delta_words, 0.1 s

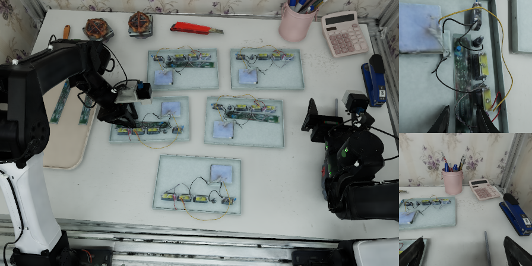R 309 590 345, 12 14 98, 99 -2 -12, 95. L -192 694 361, 48 85 -23, -3 -25 -97, 30. Camera 718, -1 91 42, 100 1 0

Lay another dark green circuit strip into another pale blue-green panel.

R right 0 L up 12 away 2 tipaway 0 close 1
